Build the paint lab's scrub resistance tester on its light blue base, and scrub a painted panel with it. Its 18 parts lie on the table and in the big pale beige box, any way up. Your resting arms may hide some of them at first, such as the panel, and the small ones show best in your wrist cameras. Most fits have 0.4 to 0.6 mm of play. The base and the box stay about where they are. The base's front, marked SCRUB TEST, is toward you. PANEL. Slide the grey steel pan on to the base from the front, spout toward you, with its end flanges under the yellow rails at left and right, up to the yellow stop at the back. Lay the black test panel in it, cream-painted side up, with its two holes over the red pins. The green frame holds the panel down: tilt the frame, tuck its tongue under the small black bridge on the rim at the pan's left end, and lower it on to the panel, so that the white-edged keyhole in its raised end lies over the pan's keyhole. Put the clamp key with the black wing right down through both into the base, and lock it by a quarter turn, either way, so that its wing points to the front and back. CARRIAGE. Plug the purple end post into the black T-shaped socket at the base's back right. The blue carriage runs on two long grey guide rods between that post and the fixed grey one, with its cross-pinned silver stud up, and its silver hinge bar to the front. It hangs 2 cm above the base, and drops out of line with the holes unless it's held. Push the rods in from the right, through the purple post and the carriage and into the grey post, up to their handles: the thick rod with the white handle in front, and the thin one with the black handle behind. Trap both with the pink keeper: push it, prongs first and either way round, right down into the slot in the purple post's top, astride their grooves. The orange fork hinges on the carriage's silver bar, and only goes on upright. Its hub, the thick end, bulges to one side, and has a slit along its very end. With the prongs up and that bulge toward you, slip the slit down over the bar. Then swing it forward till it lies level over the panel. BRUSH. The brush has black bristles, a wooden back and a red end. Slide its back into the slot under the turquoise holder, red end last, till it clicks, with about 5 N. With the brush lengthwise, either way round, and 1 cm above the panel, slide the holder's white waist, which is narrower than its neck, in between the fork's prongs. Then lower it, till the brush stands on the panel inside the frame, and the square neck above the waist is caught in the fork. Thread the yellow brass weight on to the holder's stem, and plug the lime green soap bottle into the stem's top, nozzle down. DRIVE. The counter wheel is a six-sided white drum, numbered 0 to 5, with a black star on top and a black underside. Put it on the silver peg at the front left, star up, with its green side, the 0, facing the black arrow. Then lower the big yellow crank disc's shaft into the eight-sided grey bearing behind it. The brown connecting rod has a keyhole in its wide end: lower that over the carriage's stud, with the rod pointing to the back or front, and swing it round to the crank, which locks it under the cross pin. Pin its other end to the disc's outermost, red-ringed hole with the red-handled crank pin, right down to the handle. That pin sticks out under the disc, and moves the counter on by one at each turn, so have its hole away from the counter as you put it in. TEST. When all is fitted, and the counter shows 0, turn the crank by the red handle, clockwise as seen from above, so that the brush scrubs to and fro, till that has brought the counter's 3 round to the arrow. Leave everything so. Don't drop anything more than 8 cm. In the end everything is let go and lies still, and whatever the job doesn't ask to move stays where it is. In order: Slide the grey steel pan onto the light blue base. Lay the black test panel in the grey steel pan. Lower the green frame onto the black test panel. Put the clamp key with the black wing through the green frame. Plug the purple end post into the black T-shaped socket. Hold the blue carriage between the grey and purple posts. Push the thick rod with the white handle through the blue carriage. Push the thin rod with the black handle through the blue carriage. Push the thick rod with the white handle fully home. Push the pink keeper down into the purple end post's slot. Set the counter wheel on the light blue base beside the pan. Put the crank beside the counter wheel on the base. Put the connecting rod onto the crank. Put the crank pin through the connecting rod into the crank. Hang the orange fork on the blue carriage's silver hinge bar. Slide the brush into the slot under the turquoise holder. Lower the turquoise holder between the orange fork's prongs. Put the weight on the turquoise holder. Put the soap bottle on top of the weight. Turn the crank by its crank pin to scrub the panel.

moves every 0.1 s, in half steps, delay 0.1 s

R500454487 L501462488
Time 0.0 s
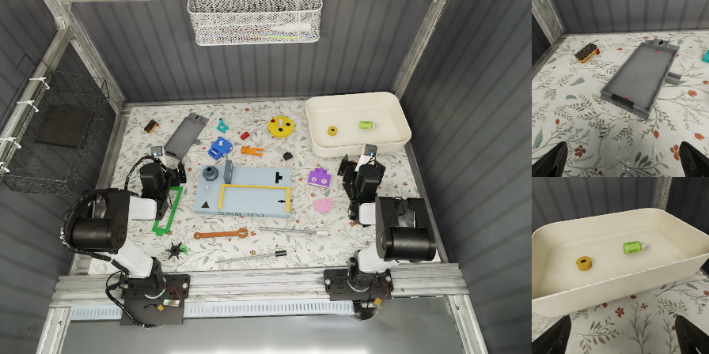C560 R571714390520528594597503478093 L401721392488541590599508509093

R499410473 L501422477
R482376458487494500500 L508390464495502498500
R464376449470490503500 L517386455486506499500
R439426437436484503500 L535414443465510498500
